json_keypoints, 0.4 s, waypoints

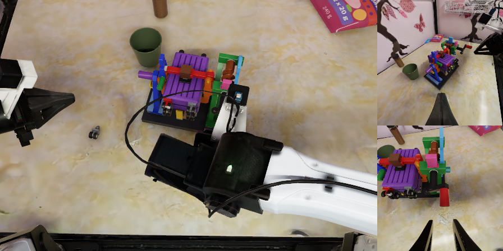R 210 -50 177, 67 -12 -74, -20 -98 -2, 33. L 258 233 236, 46 -84 -30, -88 -47 -4, 0. Camera -2 12 712, 41 1 -91, 1 -100 -1
{"right": {"points": [130.4, -35.0, 265.2, 215.6, -24.0, 177.3, 204.9, -75.9, 176.3]}, "left": {"points": [203.7, 334.1, 271.3, 249.5, 228.8, 235.4, 267.2, 238.1, 236.2]}}

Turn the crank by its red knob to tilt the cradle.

{"right": {"points": [129.4, -38.4, 266.1, 217.3, -29.4, 180.5, 206.1, -82.2, 180.4]}, "left": {"points": [196.9, 330.8, 270.3, 241.0, 224.7, 234.2, 258.7, 234.0, 234.2]}}
